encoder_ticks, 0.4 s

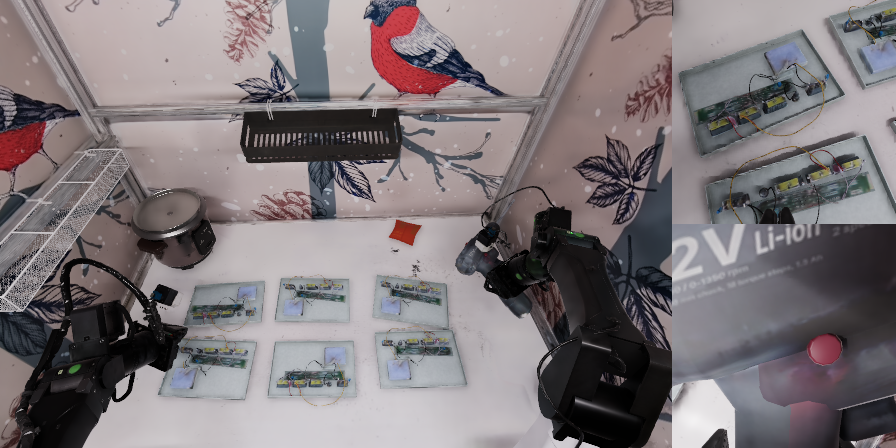R joints -20 103 92 -61 -15 -51, 395 -402 161, 38 13 -92, 52 -85 9, 47. L joints 15 55 40 -35 25 26, 278 302 157, 67 -24 -70, -35 -94 -2, 0. Camera -48 -31 807, 70 0 -71, 0 -100 -1
1822,3215,3096,1351,1880,1470,47,2215,2673,2508,1649,2327,2349,0

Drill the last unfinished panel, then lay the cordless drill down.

1824,3274,3120,1262,1902,1381,3,2214,2683,2506,1644,2334,2349,0
